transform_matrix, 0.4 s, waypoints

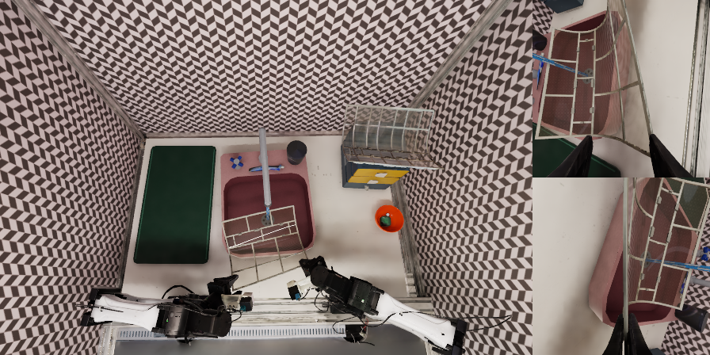R 137 -95 173, 44 49 -75, 68 35 64, 2. L 72 127 197, 47 -54 -69, -87 -17 -46, 51. Camera 89 27 1150, 35 0 -94, -1 -100 0
right matrix: -0.580 0.684 0.442 0.137 0.794 0.353 0.494 -0.095 0.182 0.638 -0.748 0.173; gripper: 0.002
left matrix: -0.128 -0.872 0.473 0.072 -0.823 -0.173 -0.542 0.127 0.554 -0.459 -0.695 0.197; gripper: 0.051

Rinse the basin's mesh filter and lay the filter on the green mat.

right matrix: -0.460 0.742 0.487 0.143 0.864 0.247 0.440 -0.091 0.206 0.623 -0.755 0.179; gripper: 0.000
left matrix: -0.173 -0.669 0.723 0.075 -0.880 -0.225 -0.419 0.124 0.442 -0.709 -0.549 0.187
